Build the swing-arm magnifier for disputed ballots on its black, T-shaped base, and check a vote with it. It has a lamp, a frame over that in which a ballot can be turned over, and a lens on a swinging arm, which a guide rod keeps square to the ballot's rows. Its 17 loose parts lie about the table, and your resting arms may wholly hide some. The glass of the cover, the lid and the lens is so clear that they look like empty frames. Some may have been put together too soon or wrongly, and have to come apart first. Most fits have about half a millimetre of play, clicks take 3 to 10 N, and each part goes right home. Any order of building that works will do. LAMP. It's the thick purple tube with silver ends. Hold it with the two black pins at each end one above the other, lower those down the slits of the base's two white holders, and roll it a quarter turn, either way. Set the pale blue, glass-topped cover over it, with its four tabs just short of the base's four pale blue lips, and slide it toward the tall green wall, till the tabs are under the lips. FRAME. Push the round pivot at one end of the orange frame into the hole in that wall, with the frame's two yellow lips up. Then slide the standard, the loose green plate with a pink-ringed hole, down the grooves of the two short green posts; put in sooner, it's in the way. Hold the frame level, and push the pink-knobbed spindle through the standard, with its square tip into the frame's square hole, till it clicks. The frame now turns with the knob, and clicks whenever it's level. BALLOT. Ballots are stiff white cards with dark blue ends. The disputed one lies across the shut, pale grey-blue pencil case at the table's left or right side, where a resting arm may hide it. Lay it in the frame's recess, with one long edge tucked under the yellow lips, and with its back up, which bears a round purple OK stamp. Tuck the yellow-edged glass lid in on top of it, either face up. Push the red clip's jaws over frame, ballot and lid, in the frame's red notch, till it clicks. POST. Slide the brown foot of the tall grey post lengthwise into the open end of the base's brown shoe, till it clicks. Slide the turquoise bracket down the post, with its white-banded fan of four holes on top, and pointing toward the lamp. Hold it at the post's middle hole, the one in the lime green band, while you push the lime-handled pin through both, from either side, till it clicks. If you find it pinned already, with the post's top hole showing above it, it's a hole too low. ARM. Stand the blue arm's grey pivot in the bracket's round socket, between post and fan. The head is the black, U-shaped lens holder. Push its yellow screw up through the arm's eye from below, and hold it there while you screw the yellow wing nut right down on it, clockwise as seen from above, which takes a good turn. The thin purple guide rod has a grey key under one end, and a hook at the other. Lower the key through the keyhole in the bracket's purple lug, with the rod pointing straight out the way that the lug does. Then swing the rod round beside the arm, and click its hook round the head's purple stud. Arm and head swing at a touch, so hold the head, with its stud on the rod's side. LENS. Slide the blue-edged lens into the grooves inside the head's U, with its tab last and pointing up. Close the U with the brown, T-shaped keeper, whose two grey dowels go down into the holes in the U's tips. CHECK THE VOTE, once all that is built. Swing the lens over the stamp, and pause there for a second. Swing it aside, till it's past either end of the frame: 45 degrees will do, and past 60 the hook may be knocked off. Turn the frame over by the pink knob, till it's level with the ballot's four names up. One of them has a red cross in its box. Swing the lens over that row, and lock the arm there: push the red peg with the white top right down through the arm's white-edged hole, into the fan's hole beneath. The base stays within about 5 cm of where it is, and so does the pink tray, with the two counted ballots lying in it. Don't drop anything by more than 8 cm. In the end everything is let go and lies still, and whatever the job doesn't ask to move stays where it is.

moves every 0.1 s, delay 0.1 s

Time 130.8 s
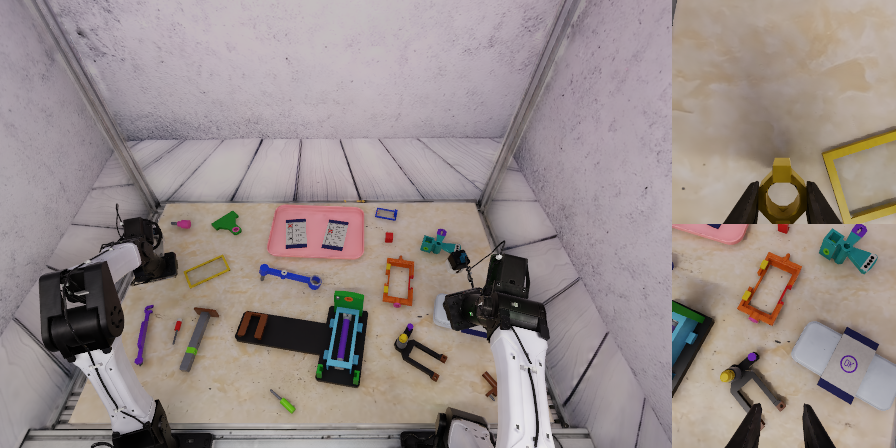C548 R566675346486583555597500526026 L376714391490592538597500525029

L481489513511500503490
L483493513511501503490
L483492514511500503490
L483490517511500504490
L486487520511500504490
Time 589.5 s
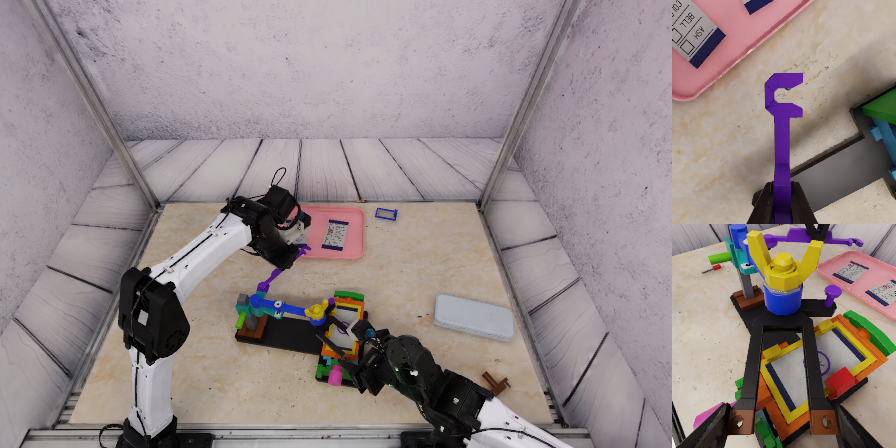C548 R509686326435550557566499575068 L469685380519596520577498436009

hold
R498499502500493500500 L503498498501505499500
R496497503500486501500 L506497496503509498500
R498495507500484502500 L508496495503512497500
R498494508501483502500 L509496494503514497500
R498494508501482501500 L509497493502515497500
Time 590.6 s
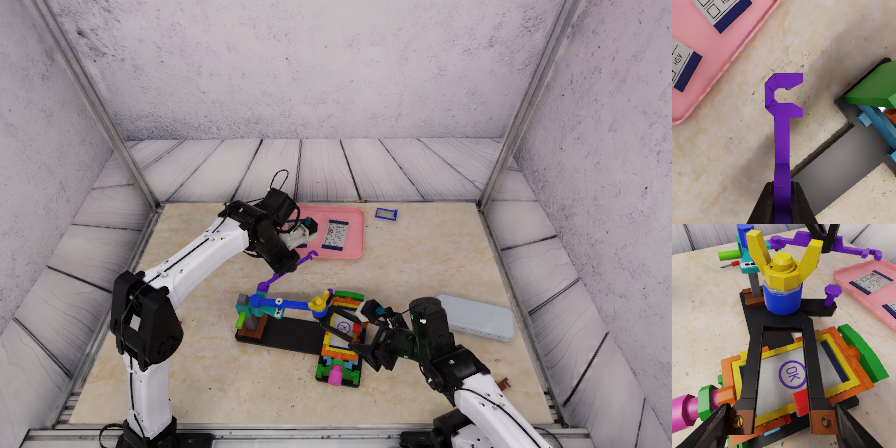C548 R513687336423549541547500588068 L473684377526595519562499421009

R503498509500482500500 L505500488499516500500
R502498509499483500500 L504501489499514500500
R502500505499485500500 L504501490499512500500
R501499502499487500500 L503500491499510500500
R501500501499488500500 L502500492499509500500
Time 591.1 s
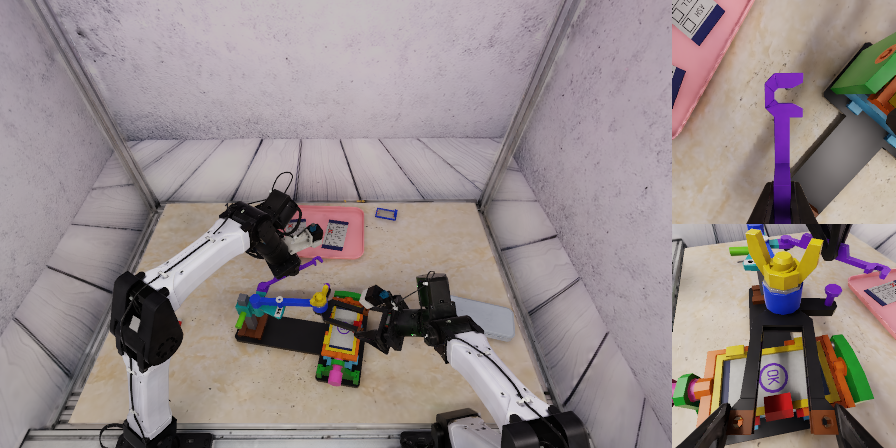C548 R515687343418550527532500595068 L474684374529594516550499413009

R501499503499489500500 L502500492498509500500
R501500504499490500500 L502500492498509500500
R501500502499492500500 L501500493498507500500
R501499499499494500500 L503500494499509500500
R500499498499496500500 L504500494499511500500
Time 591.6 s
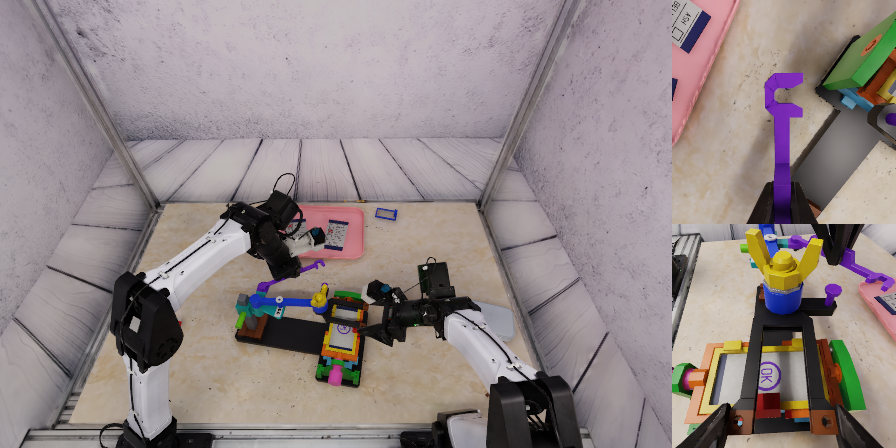C548 R516687345415550519522500598068 L475684373530594514543499410009

L504500495499509500500
L503500497499507499500
L502500498499504499500
L502500499499503499500
L502500499499503499500
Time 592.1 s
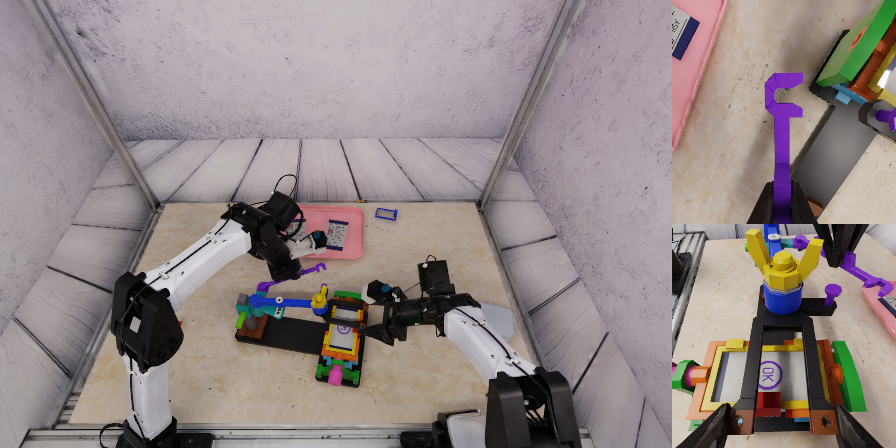C548 R516686345415550517519499598068 L476684371530595512537500407009

L502500499
hold
hold
hold
L502501501
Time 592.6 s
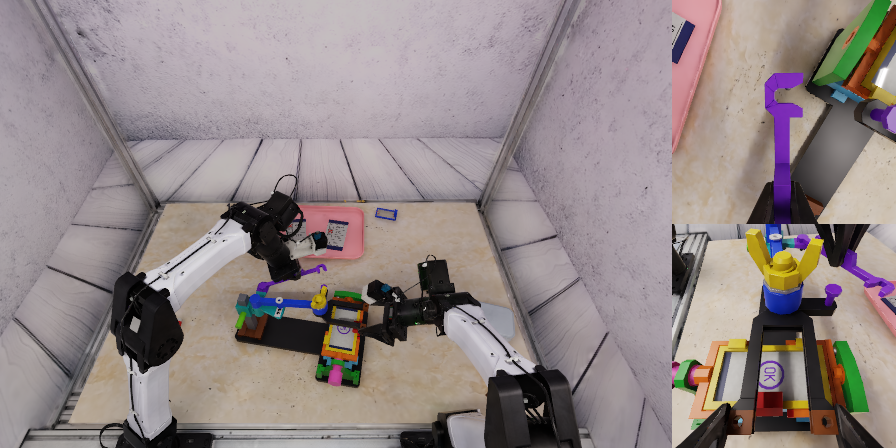C548 R516686345415550516519500598068 L476684371531594511534499406009

L502501501
L502501501
L502501501
L501501501
hold
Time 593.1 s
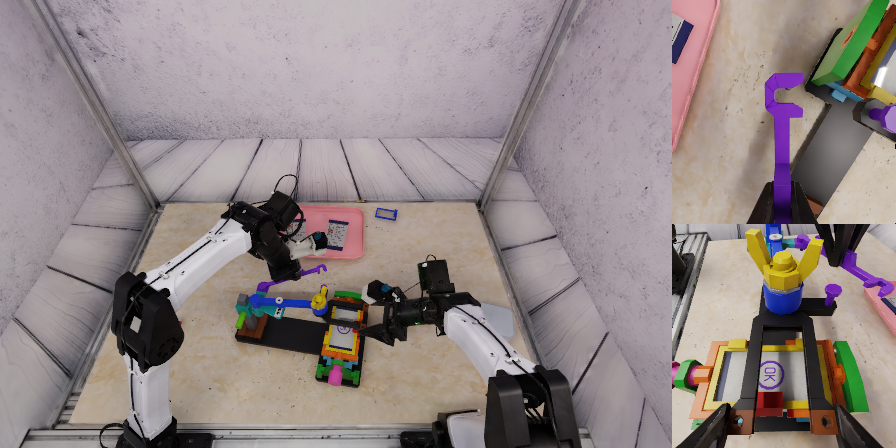C548 R516686345415550516519500598068 L476684371531595510534499406009

hold
L502501497500505500500
L502501493500510500500
L503502491500513500500
L502502490500514500500
L502502490500515500500
L502502489501515500500
L501502489501515501500
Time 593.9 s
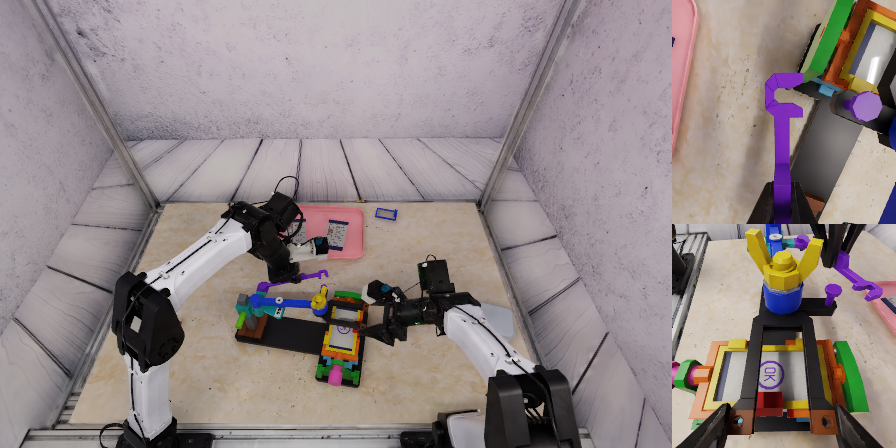C548 R516686345415550516519500598068 L477684368533594505521498402009

L501502489501515501500
L500502491501512501500
L500502495501508501500
L500502497501505501500
L500502498501503501500
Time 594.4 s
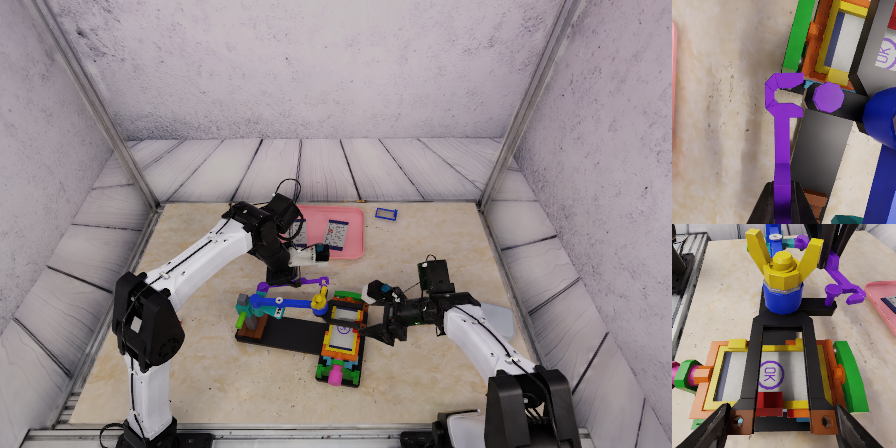C548 R516686345415550516519500598068 L477684365534594501509498400009

L500502499
L500502499
hold
hold
hold
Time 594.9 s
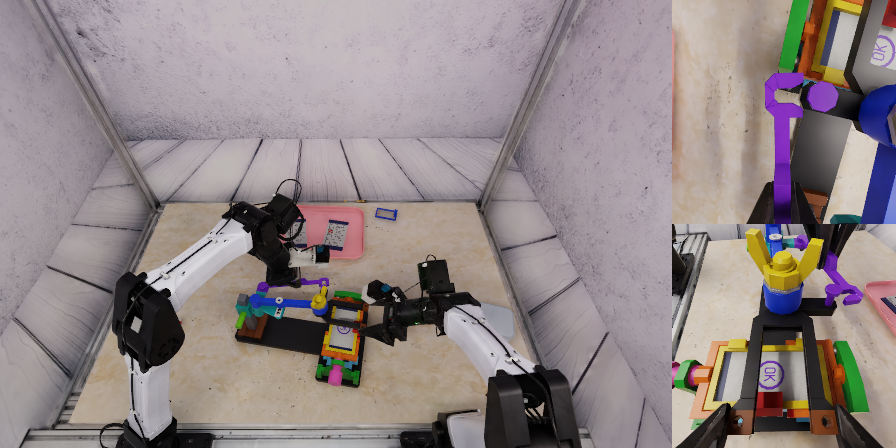C548 R516686345415550516519500598068 L477684365534594500507498400009

hold
hold
hold
hold
hold
hold
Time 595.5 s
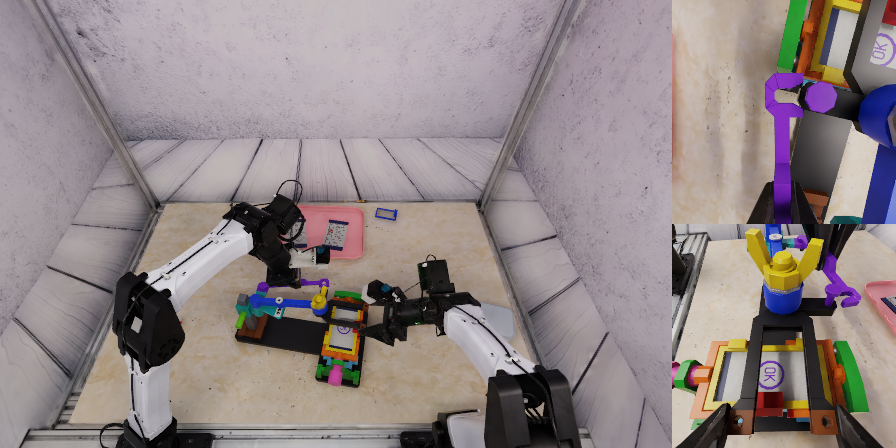C548 R516686345415550516519500598068 L477684365533594500506498400009

hold
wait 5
L499498503502501497500
L498497506503501494500
L499497502502503495500
L500498498500505496500
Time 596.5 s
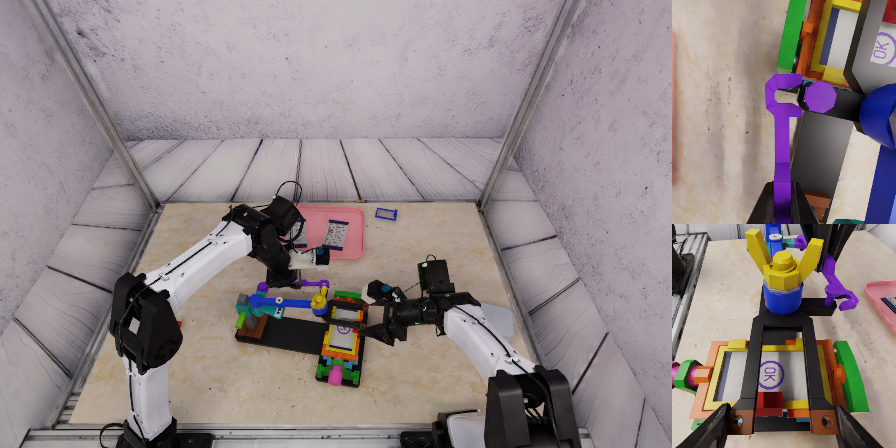C548 R516686345415550516519500598068 L477685365535594501505500400009

L500498496499506498500
L500498495499505498500
L500498497499504498500
L500498498499502498500
L500498498
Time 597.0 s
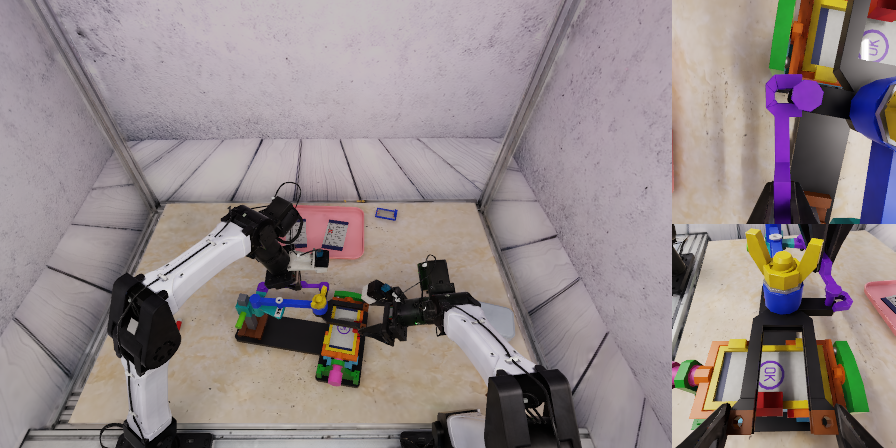C548 R516686345415550516519500598068 L477685364535594500501500400009

L500498498
L500498498
L500498499
hold
hold
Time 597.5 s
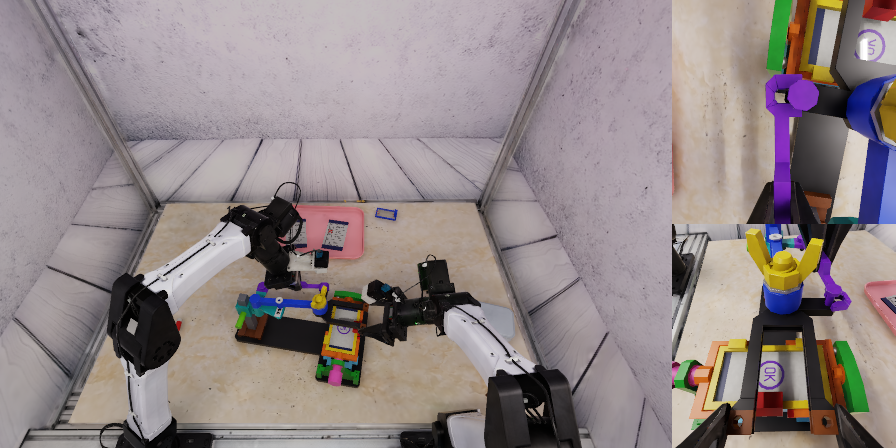C548 R516686345415550516519500598068 L477684363536593500500500400009

hold
hold
hold
hold
R500500500500500500490 L500499500500502499490
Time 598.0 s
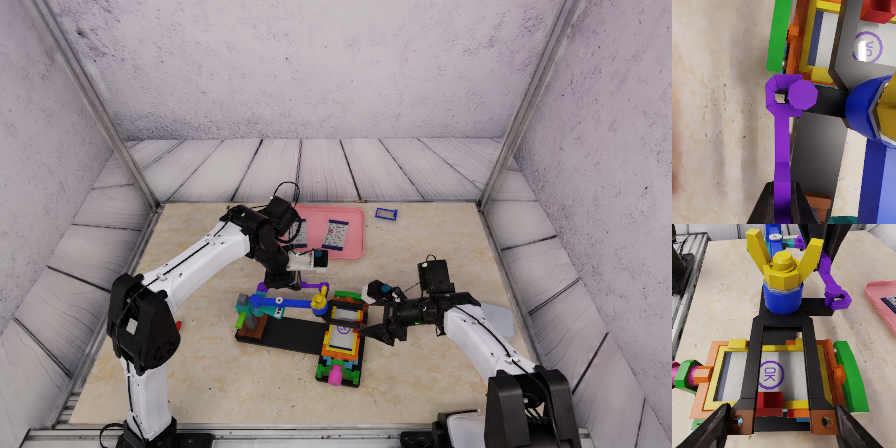C548 R516686345415550516519500598068 L477684363537593499500499400009

L500500499501503498492
L500499498501504497493
L500499498501505497493
R502500505502502499490 L501501490498505499493
R504500509503503498490 L502502485496505500493
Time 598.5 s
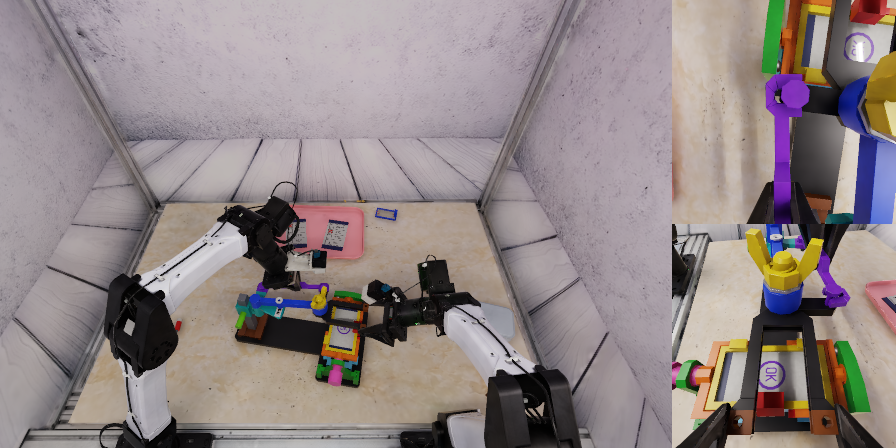C548 R516686344415550516519501598068 L477684363539592498497499400008

R505500512504504497490 L503503481494506501493
R506500514505505497490 L502503478493506501493
R506499516505505496490 L501503476492506501493
R507499517506506496490 L501503473491506501493
R507499517506506496490 L501504474490506501493
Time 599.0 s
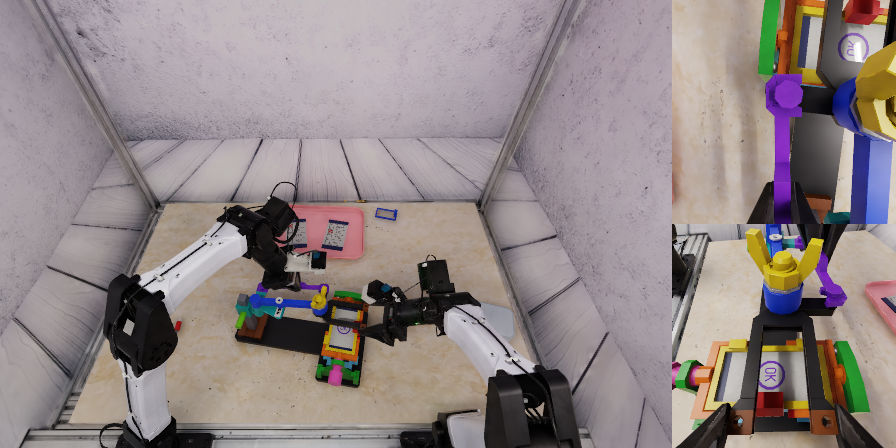C548 R516686345415550516519501598068 L477684362540592497494499400008

R507498517506506497490 L500504472489505502493
R508498518506506496490 L499504469488505502493
R508498519506506496490 L498504466486505502493
R508498519506506496490 L498504466486505502493
R508498519506506496490 L498504466486505502493
R508498519506506496490 L498504466486505502493
R508498519506506496490 L498504466486505502493
R508497519506506496490 L498504466486505502493
R508497519506506496490 L498504466486505502493
R508498519506506496490 L498504466486505502493
R508498518506506496490 L498504466486505502493
R508498519506506496490 L498504466486505502493
R505499511504503498490 L499503480492503501493
R502499504502501499490 L499502491496501501493
R500500500500500500490 L500501500500500500493
R500500500 L500501500
R501501500
L502501498
R501501500500500499522 L502501498500500500517
R501501500500500499522 L502501498500500500517
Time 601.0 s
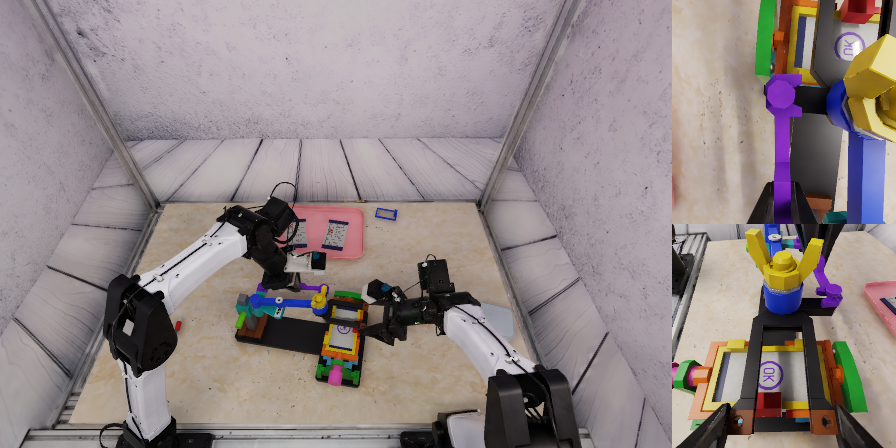C548 R516686345415550516519500598071 L477684362540592497493499400009

R500500500500500500516 L502500498500500500514
R498499498 L501498500
R497499497 L501498501
R497498497 L500498501
R501495494 L497492503
R504493492500497502500 L494488504
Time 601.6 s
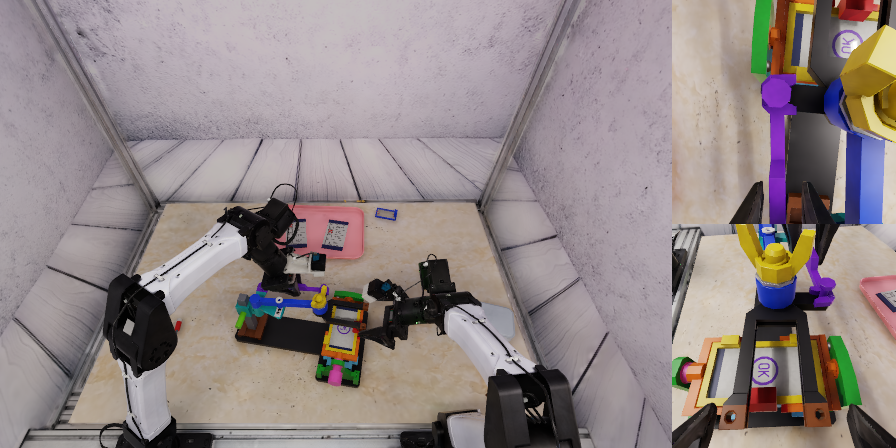C548 R517687346416552518521500598088 L477684361540592496493498400024

R506491492500497502500 L493485506502499499500
R506488492501497503500 L493485506
R505489493502497503500 L493488504
R506491494502498502500 L494487502
R506491496502498502500 L496487501501501500500
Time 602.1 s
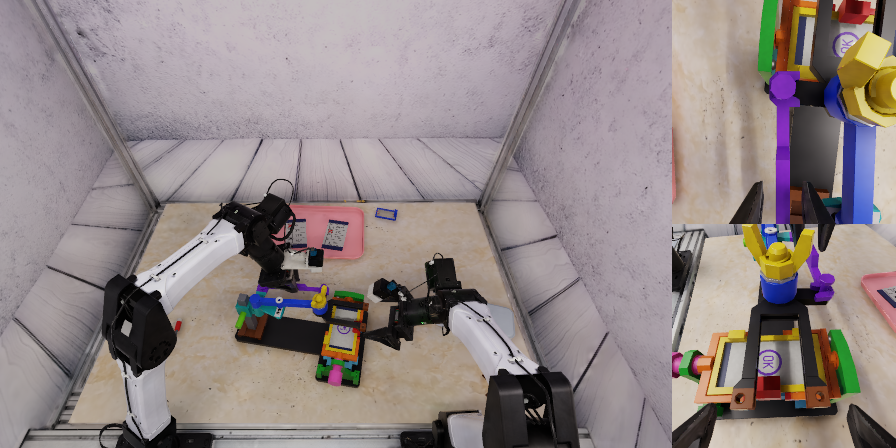C548 R520686344416552517521502598088 L476681362540592496494499400024

R507490497502498501500 L495487500
R505490497502498502500 L496488501
R502493497502498502500 L496492501
R500496495501498502500 L496494502
R499497496501498502500 L497494503
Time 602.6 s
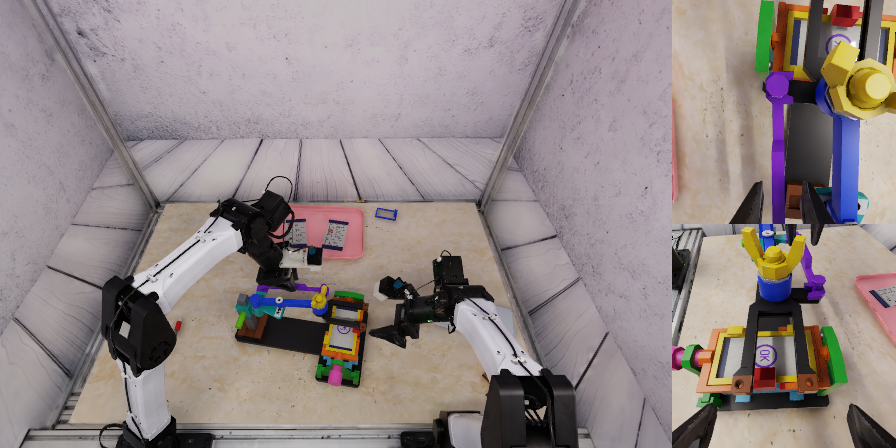C548 R523684345417552518521500598088 L475679361539592496493498400024

R499496496 L497494503
R498496497 L498494503
R498496498 L498495503
R499497498 L499496502
R499498499 L499498501
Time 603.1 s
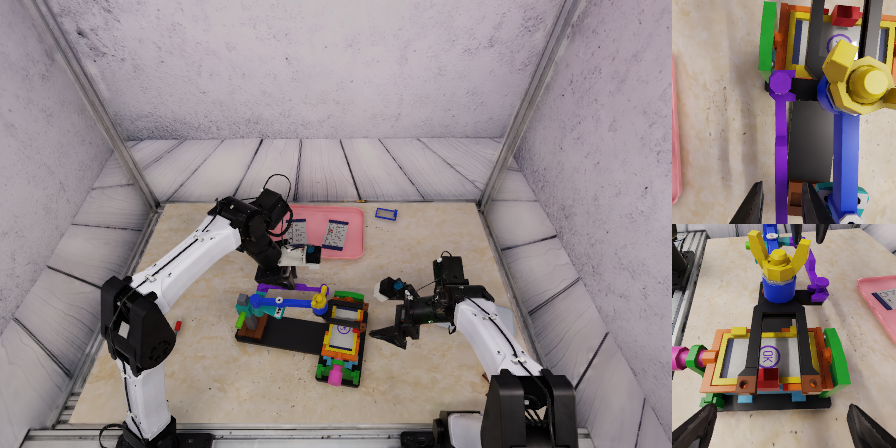C548 R522684344416551517520500598088 L475678362540592497493499400024

hold
hold
hold
hold
hold
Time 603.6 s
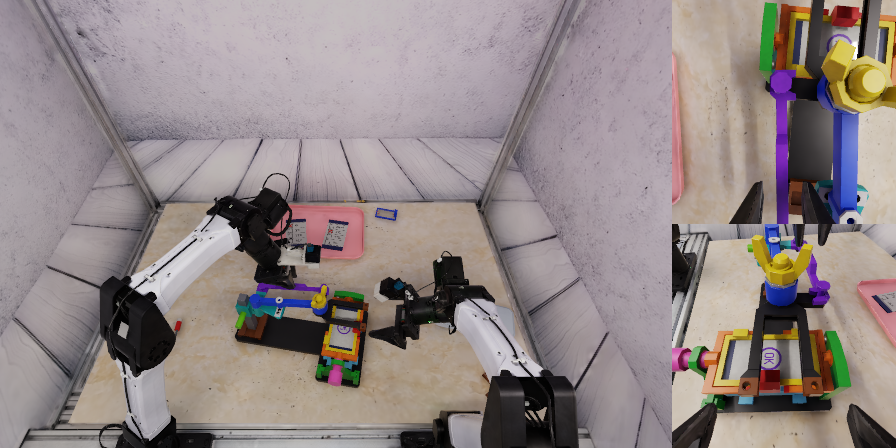C548 R522683344415551517519499598088 L475677362540592497493499400024

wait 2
R507492494498499500500 L502497504495502497500
R513484488496498501500 L503494508491504494500
R515485503494502496460 L507490514489505488500
R513493519491506492460 L510498514487507485500
R509503525489507490463 L511504507486507486500
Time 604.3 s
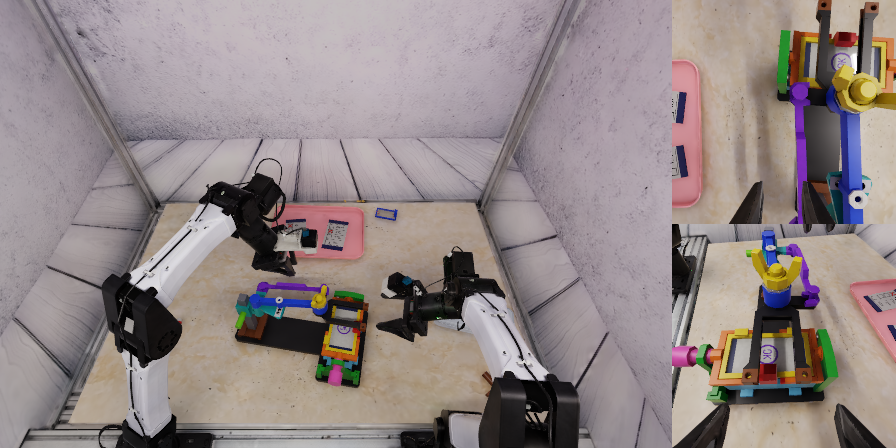C548 R526678345416551519521499598060 L475670368548587496491500400024

R511510533488511487484 L513504507488507484500
R512511537488514486491 L514504509490507482500
R511509538490514485500 L513505512492506482500
R512509542491517485500 L513509518493506481500
R513509545492519485500 L513511521494506479500
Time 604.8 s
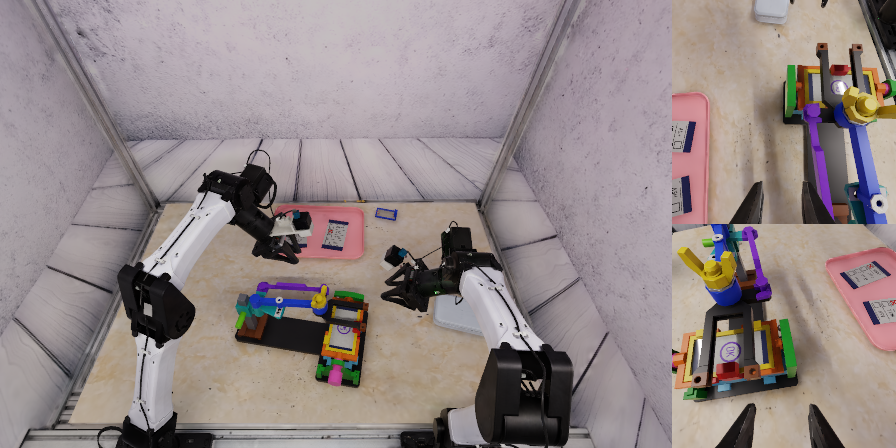C548 R530677358426563523533505594034 L478667374565575487485497401024

R513509541493518487500 L513512519495505481500
R514509544494520487500 L511522521495505481500
R514509546494521487500 L511529524497504481500
R512508543495519489500 L511532524498503482500
R512508544497520490500 L509542521498503485500
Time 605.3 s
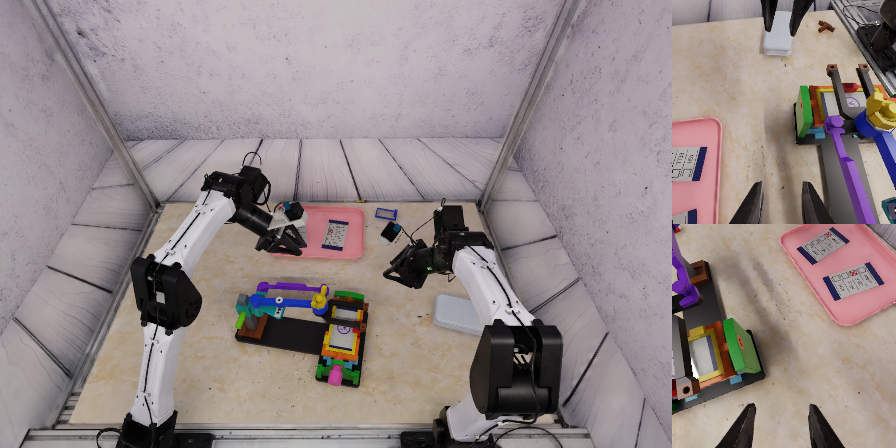C548 R533677373440574531552506585034 L480670382579559483480498402024

R513508543498521490500 L508549517497502486500
R512507543498521490500 L508553515497502487500
R513506548500522491500 L506549511497502489500
R514506552501524491500 L504541509498501490500
R512506546501522492500 L503530505499501492500
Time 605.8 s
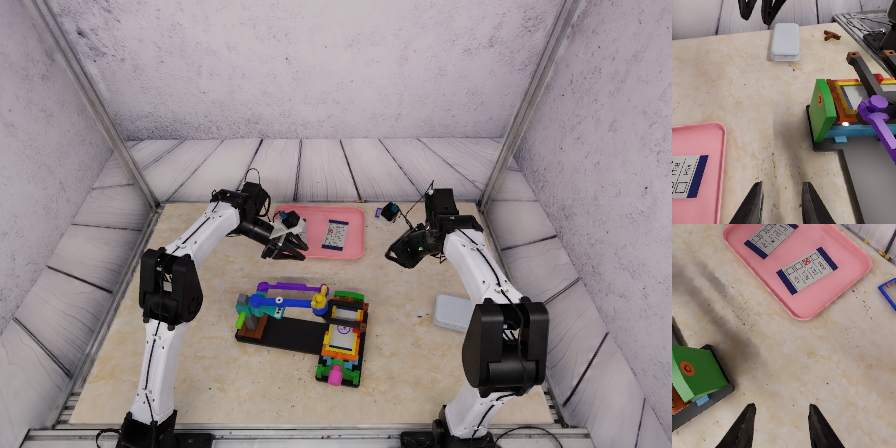C548 R537678387455580540570504571034 L480683387586548482479500402024

R512506548503523493500 L503523502498501494500
R512506550504524494500 L504516502498501496500
R511506545504521495500 L503514500497501497500
R511507549505522495500 L502515499496501498500
R511507550506523495500 L502516499496501499500
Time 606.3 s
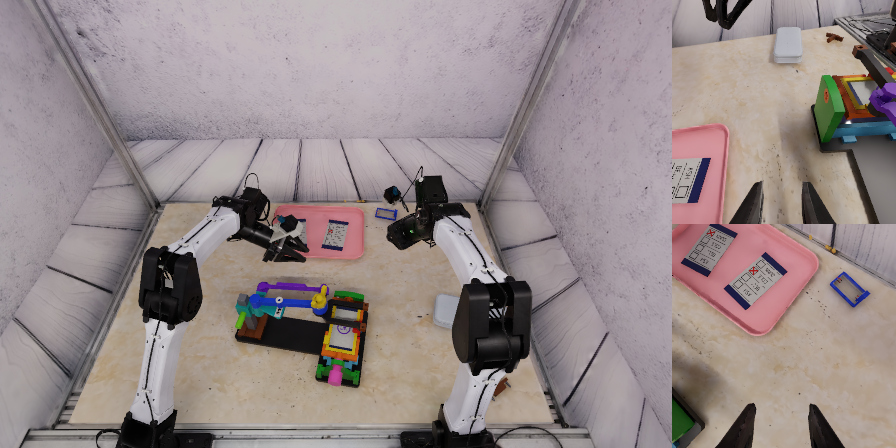C548 R540679401470581550585499553034 L481686388588544483479503402024

R509506546507521496500 L502516499496501499500
R510508547508522497500 L502515499496501499500
R511510549509524497500 L501513499497500500500
R509508546509521497500 L501507499
R509511547510521498500
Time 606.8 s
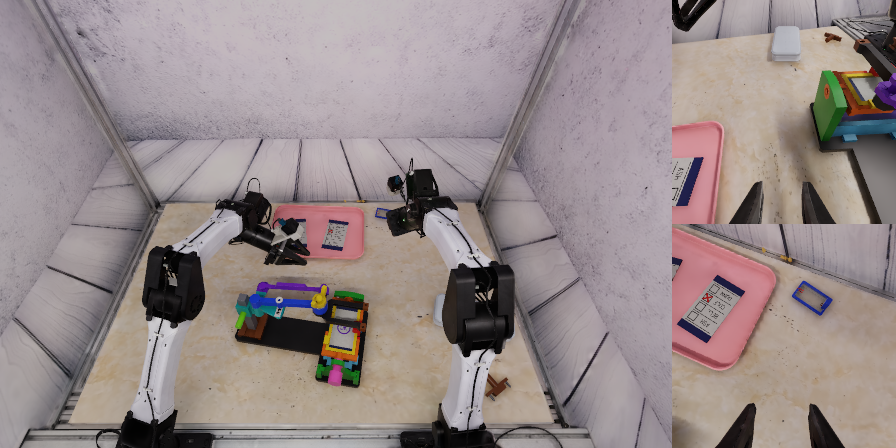C548 R543683415484580558595495532034 L481690388588543481478501402024

R509513548511523499500 L501498500
R509511544511520499500 L501498499
R508516545512521500500 L500498499
R508520544513521500500 L501498499
R507519544514521500500 L500498499
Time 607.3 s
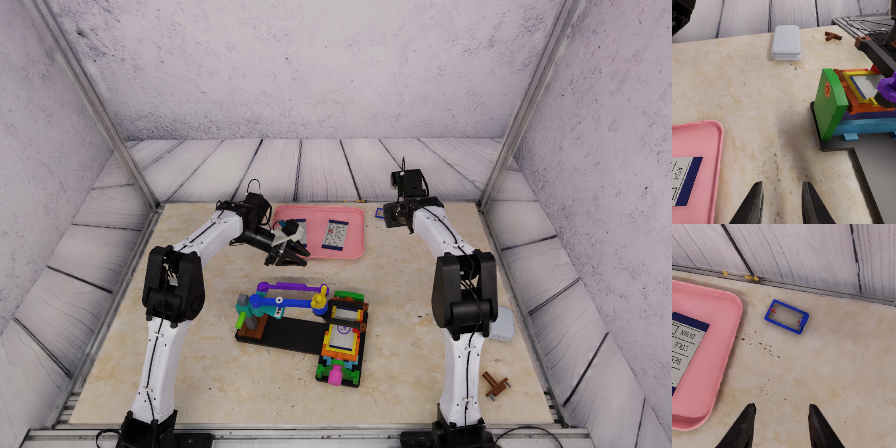C548 R545689428496576565599495512034 L481690388588543481478501402024

R507525542514520500500 L500498499
R507527541514520501500 L500498499
R507525538514519501500 L500498499
R507524535514518501500 L500498499
R506521529513517501500 L500498499
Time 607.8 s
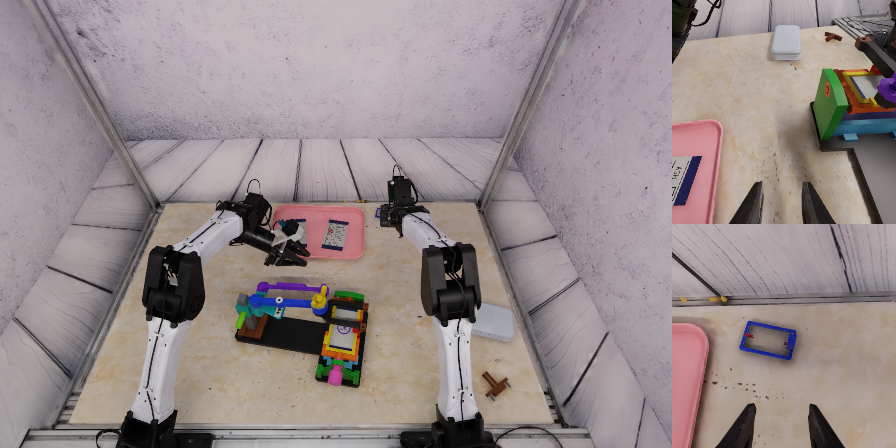C548 R548702439508571570600496492034 L481690388588543481479500402024

R505516526513515501500 L500497500
R504513523512513501500 L500497500
R503510520511512500500 L500497500
R504507519509509499500 L500497500
R504506517507507499500 L500497500
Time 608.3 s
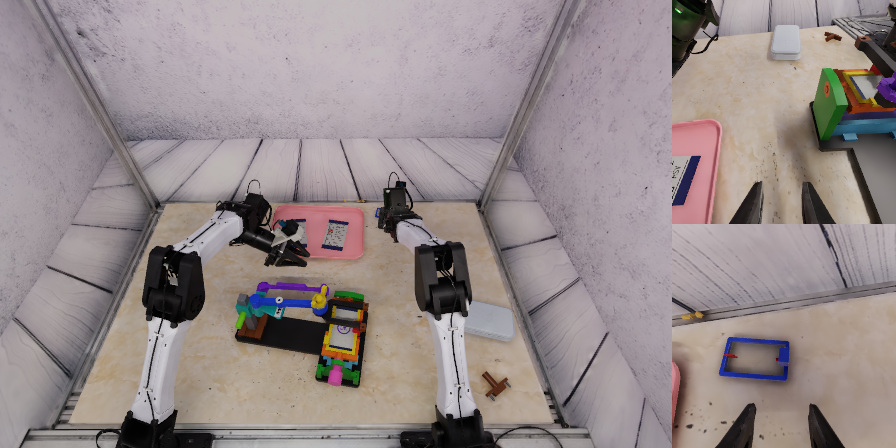C548 R549710444515566574598500480034 L481690388588543481479500402024

R505505516506506498500 L500497500
R506506514505505498500 L500497500
R508508513504505498500 L500497500
R509510512503505498500 L500497500
R507510510503505498500 L500497500
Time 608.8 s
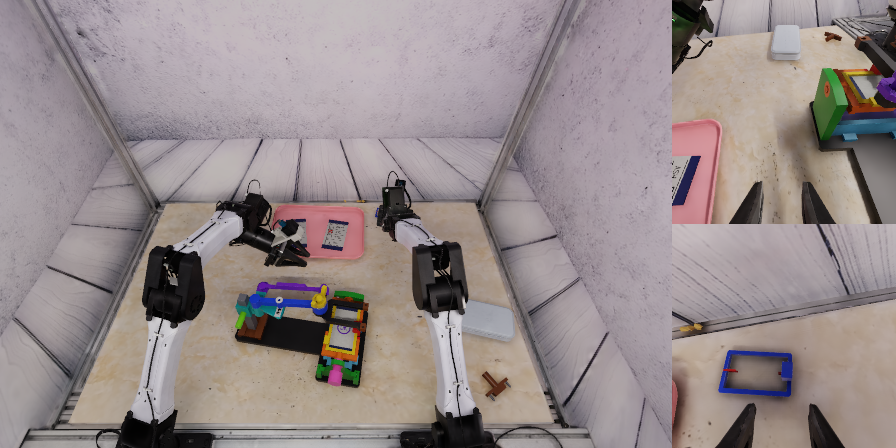C548 R549710448515564575598501479034 L481690388588543481479500402024

R507509507502504498500 L500498500
R507509505502504498500
R507508505502504498500
R507508505502505498500
R507508505502505498500
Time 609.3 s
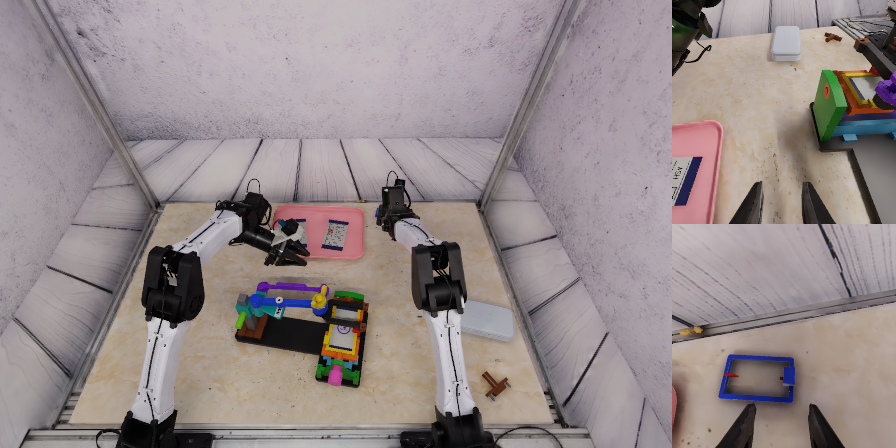C548 R549711449515564576598501479034 L481690388588543481479501402024

R507507504502504498500
R505504503502503498500
R503498503502502499500
R502496502
R501497501
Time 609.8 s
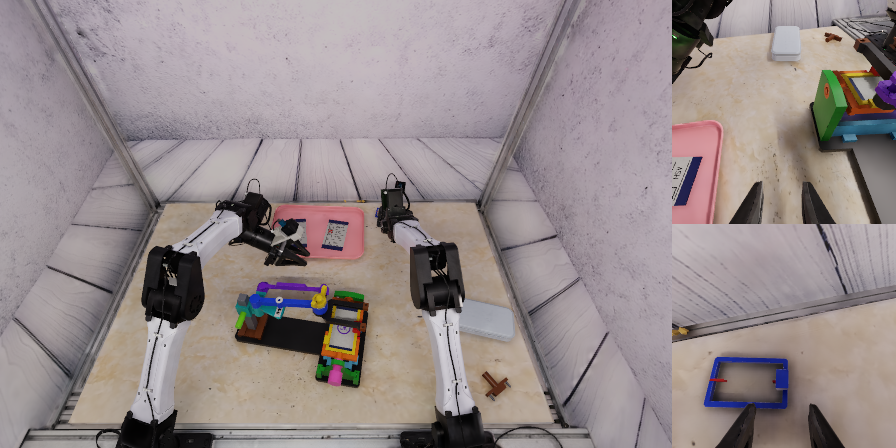C548 R550713450519563575597499476034 L481690388588543481479500402024

hold
hold
hold
R501505504
R502511508499501500500
R503514510
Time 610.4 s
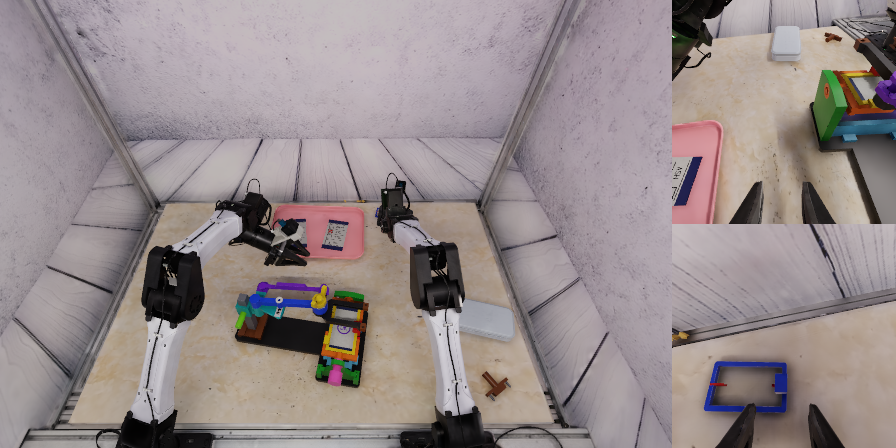C548 R551712451519562576597500475034 L481690388588543481479500402024

R503518506497501500500
R503517500495501500500
R502512500496500500500
R501507502
R501506503
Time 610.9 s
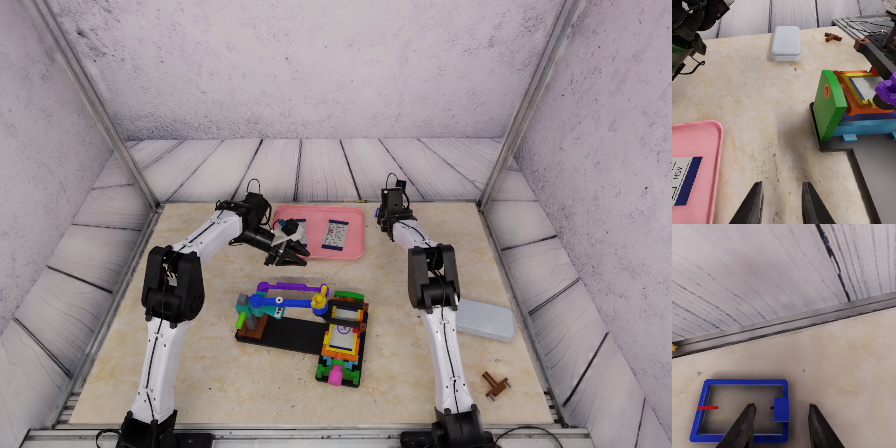C548 R552716455520561577597500474034 L481690388588543481479500402024

R501508503498499500500
R501511502
R501513500497499499500
R500511500497499499500
R499509497497499499500
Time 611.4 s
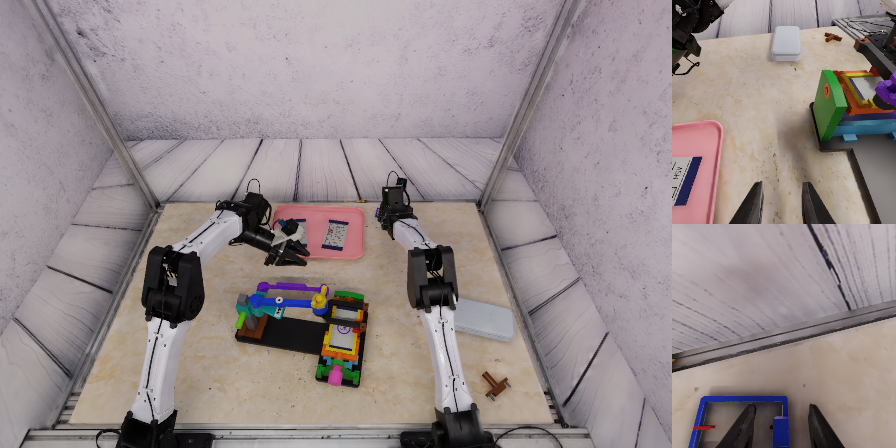C548 R552716458521560578596501474034 L481690388588543481479500402024

R499506497497499500500
R499506497497499500500
R499506497497499499500
R499505497497499499500
R499505497
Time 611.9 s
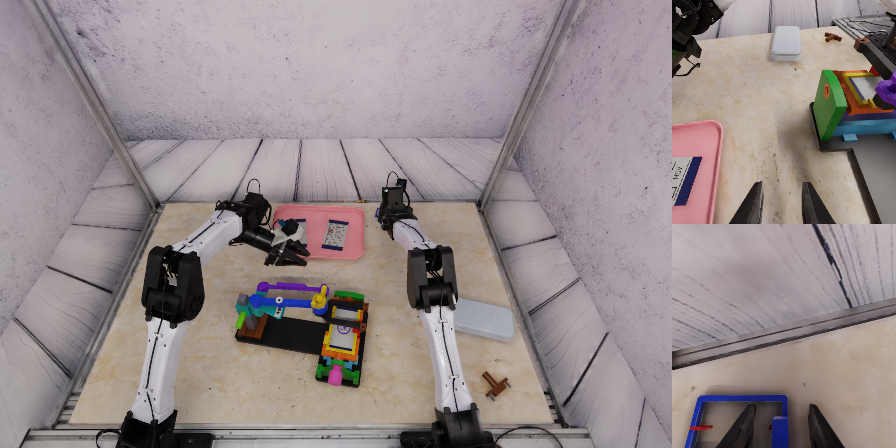C548 R553716457521560577596501474034 L481690388588543481479501402024

R499504498
R499503499
R499502500
hold
hold
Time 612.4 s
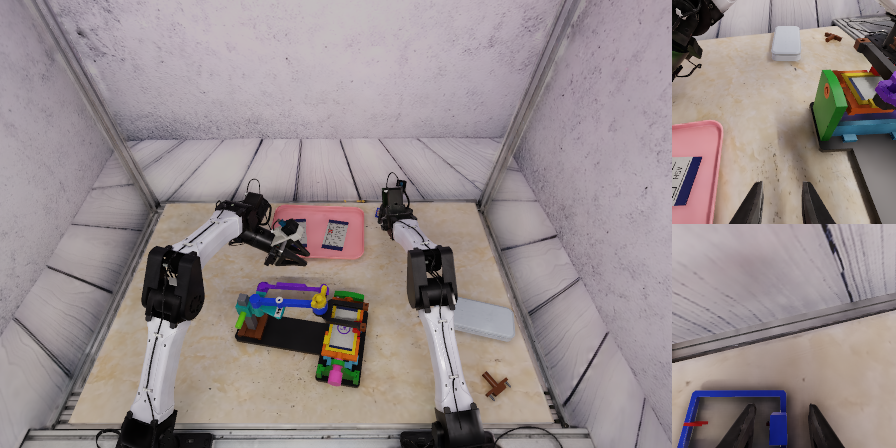C548 R553718457521562576597500474034 L481690388588543481479501402024

hold
hold
R499499500500500501494
R499499500500500501494
R499499500500500501488
R499500500500500501488
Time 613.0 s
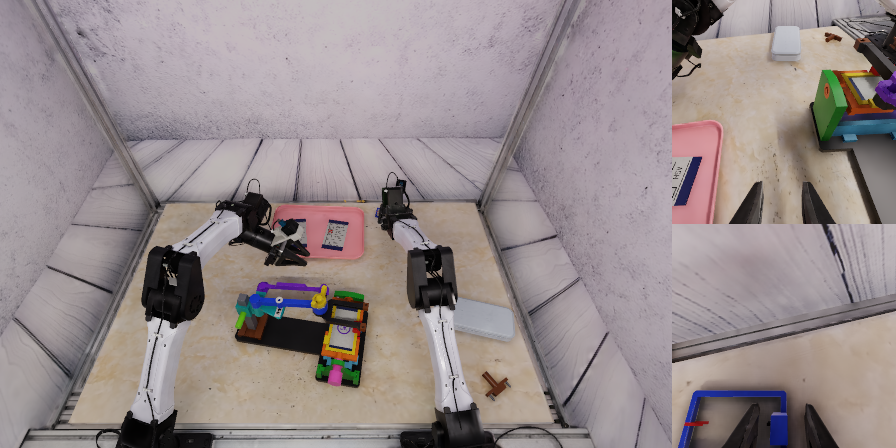C548 R552718457521562576597499474027 L481690388588543481479501402024

R499500500501500501488
R499500500501500500490
R500500500500500500491
R500500500500500500493
R500500500501500500494
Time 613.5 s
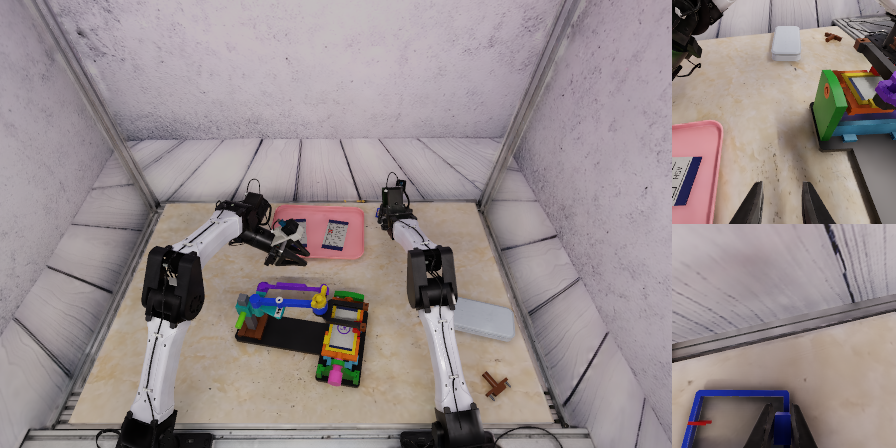C548 R552718457520562576597500474010 L481690388588543481479501402024

R500500500501500500495
R500500500500500500495
R500500500500500500504
hold
hold
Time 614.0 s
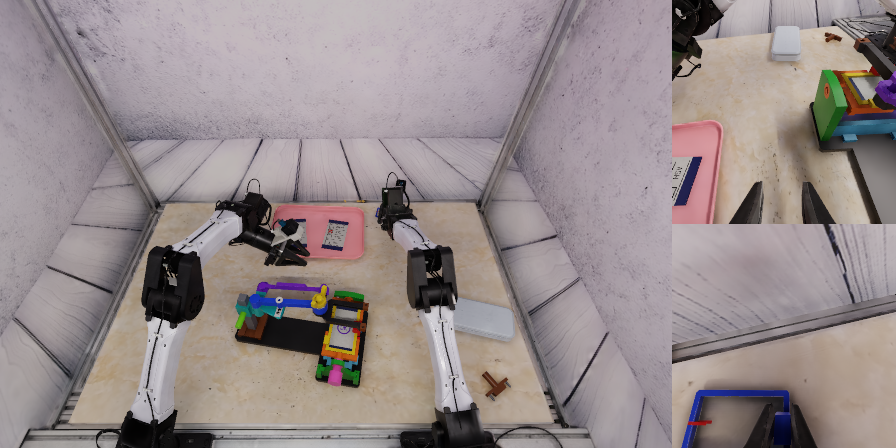C548 R552718457520562576597500475010 L481690388588543481479501402024

hold
R500491499
R500481499
R501476499
R501471499
R499459497
R497449495
R493433488502499501500
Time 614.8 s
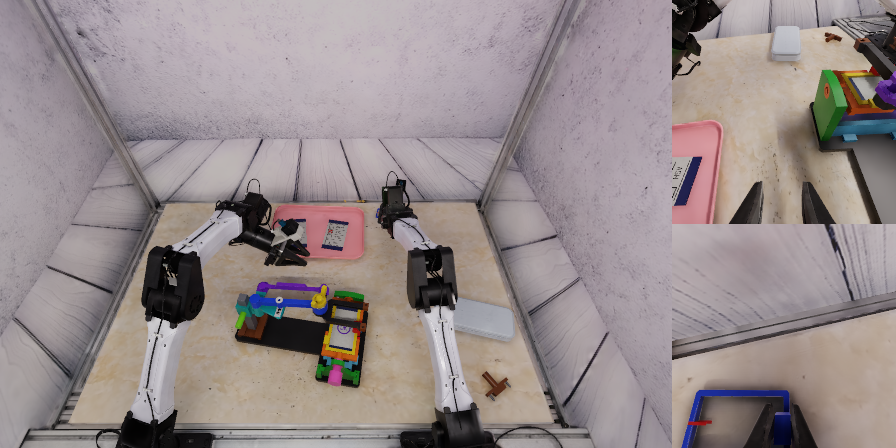C548 R552717456520564574597499475010 L481690388588543481479501402024

R489417482504499501500
R491424486505499501500
R490422480505499501500
R490427473504500501500
R491432460
